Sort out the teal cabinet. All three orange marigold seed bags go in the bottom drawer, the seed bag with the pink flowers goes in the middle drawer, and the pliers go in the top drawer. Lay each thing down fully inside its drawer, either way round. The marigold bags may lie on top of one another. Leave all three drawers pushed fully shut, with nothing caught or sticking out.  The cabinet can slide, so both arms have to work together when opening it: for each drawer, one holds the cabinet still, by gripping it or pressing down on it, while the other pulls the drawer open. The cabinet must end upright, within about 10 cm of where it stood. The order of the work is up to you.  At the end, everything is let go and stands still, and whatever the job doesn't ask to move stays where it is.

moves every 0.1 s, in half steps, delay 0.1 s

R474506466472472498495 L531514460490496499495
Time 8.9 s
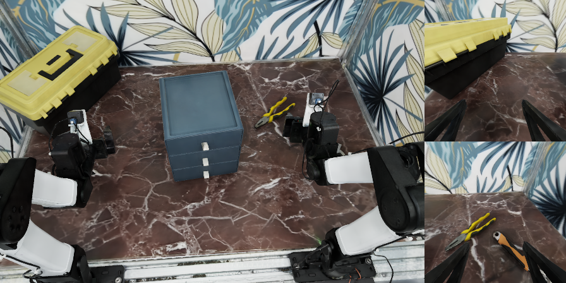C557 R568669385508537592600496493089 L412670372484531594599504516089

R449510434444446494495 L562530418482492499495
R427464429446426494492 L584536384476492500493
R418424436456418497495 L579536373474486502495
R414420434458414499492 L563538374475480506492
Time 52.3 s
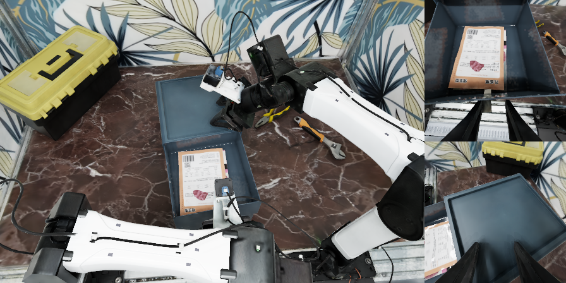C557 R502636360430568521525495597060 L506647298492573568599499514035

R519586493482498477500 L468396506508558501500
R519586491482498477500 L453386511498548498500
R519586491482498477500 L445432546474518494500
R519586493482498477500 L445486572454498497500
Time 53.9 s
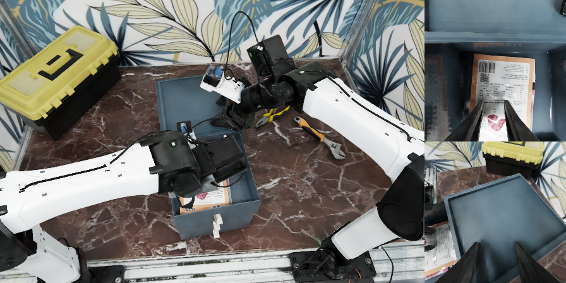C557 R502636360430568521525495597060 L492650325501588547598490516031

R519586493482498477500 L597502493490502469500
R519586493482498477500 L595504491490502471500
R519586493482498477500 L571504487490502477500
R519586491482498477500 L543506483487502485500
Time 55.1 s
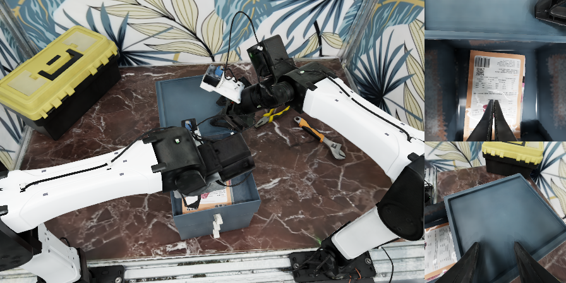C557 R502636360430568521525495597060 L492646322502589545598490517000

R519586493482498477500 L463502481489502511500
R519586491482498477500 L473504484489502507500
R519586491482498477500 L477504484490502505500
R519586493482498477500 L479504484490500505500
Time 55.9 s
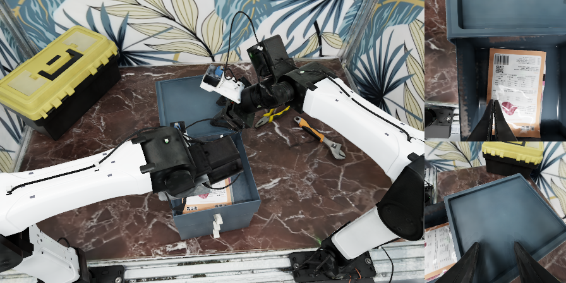C557 R502636360430568521525495597060 L485646320496591542599497516000

R519586491482498477500 L502504496
R519586491482498477500 L504502498
R519586493482498477500
R519586493482498477500
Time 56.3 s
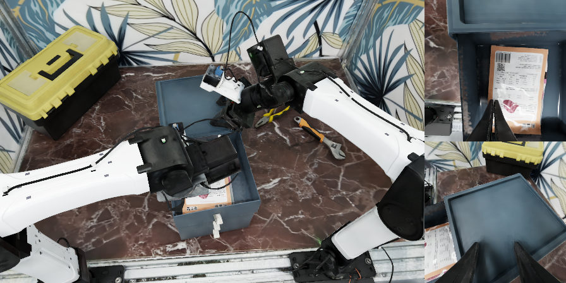C557 R502636360430568521525495597060 L485646319496591541599497516000

R519586493482498477500
R519586493482498477500 L517508509502498494530
R519586493482498477500 L533518518503494488530
R519586491482498477500 L533530514503494490520
R519586493482498477500 L528540508501494492500
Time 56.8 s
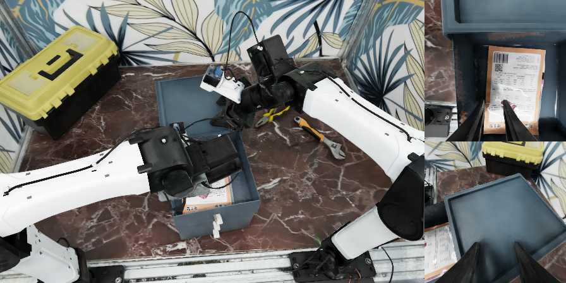C557 R502636360430568521525495597060 L487647320498591541598494517029

R519586493482498477500 L546534507501496490500
R519586493482498477500 L567520513503496482500
R519586491482498477500 L589508518506498476500
R519586493482498477500 L599506519506498472500
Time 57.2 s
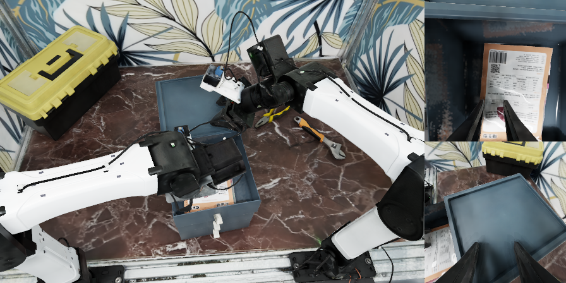C557 R502636360430568521525495597060 L490651321500591542598491519029

R519586493482498477500 L605506517504500472500
R519586493482498477500 L607504516504500472500
R519586491482498477500 L584506510502500478500
R519586491482498477500 L558508502501500484500
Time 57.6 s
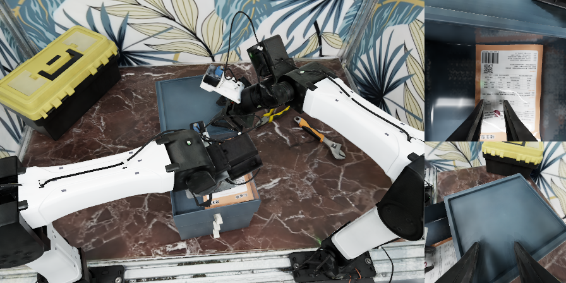C557 R502636360430568521525495597060 L502650325509589545596480519029

R519586493482498477500 L526484496498500494500
R519586493482498477500 L507458492496500500500
R519586493482498477500 L465466481495500512484
R519586491482498477500 L424484473492500524484
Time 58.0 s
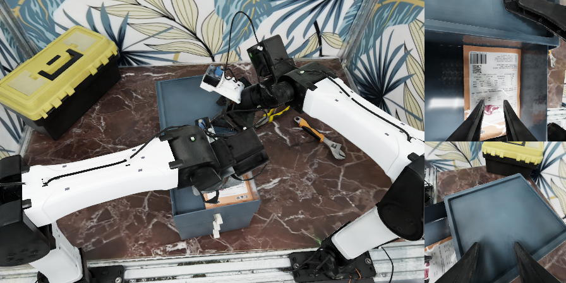C557 R502636360430568521525495597060 L505646325513588545595477519026

R519586493482498477500 L388510464491500535477
R519586493482498477500 L374510463491500537486
R519586493482498477500 L411502476496500526500
R519586491482498477500 L449496488501500516500
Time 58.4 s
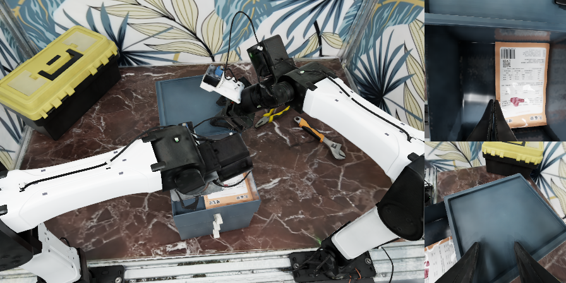C557 R502636360430568521525495597060 L491647319500592540598492519000

R519586493482498477500 L480496501503500508500
R519586493482498477500 L490498505504500506500
R519586493482498477500 L492498505506500506500
R519586493482498477500 L492498505506500504500
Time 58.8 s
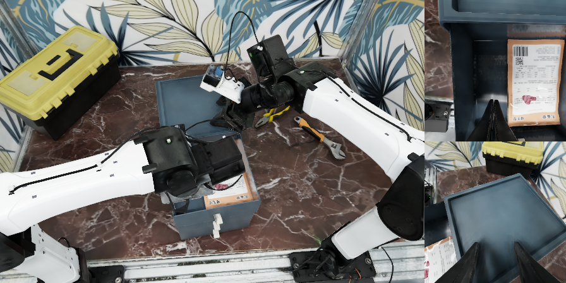C557 R502636360430568521525495597060 L487647318497592539598495519000

R519586493482498477500 L494498506
R519586493482498477500 L496498504
R519586493482498477500
R519586493482498477500
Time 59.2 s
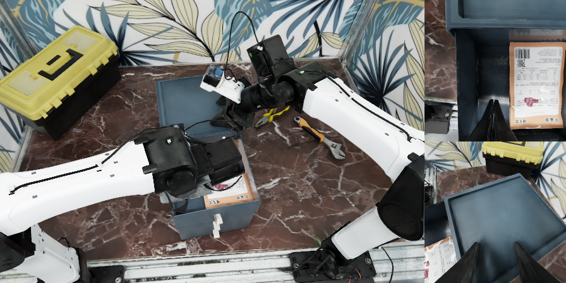C557 R502636360430568521525495597060 L486647319495591540598497519000

R519586491482498477500
R519586493482498477500
R519586491482498477500
R519586493482498477500 L516498507501500488528
R519586493482498477500 L531496514504500474528
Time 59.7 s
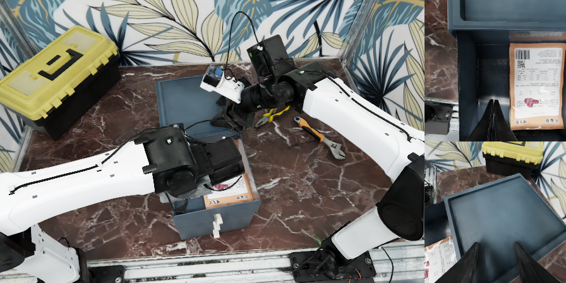C557 R502636360430568521525495597060 L486647319495591541598497519004

R519586493482498477500 L545498519507500464540
R519586491482498477500 L552498524507500458527
R519586491482498477500 L549512519502500466517
R519586493482498477500 L537526513500502476500
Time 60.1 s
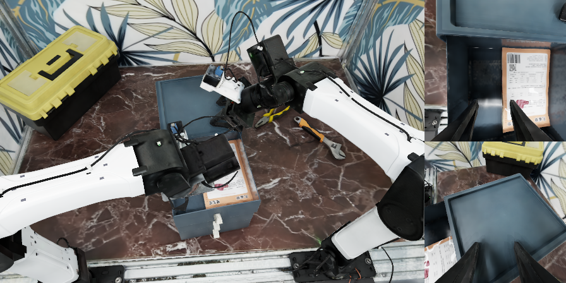C557 R502636360430568521525495597060 L489647321505589545597484519051

R519586493482498477500 L530536506497502484500
R519586493482498477500 L522538500497502490500
R519586493482498477500 L526524496499502482489
R519586493482498477500 L535512492500502474489
